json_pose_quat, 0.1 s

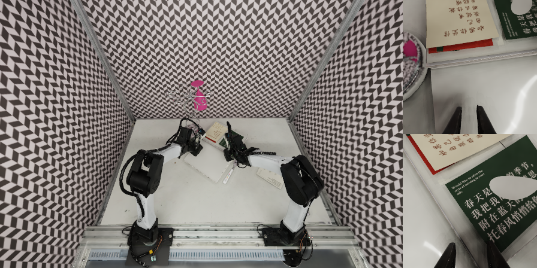R 418 -86 65, 62 16 -77, 33 -94 6, 32. L 451 83 65, 47 -51 -72, -71 -70 4, 19. Camera -108 61 881, 63 1 -78, 0 -100 -1
{"right": {"position": [0.418, -0.086, 0.065], "rotation": [0.027, -0.926, -0.167, -0.339], "gripper": 0.032}, "left": {"position": [0.451, 0.083, 0.065], "rotation": [0.160, 0.859, -0.350, 0.337], "gripper": 0.019}}

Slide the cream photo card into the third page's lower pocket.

{"right": {"position": [0.454, -0.078, 0.097], "rotation": [0.054, -0.903, -0.193, -0.380], "gripper": 0.022}, "left": {"position": [0.450, 0.083, 0.099], "rotation": [0.184, 0.811, -0.404, 0.380], "gripper": 0.038}}
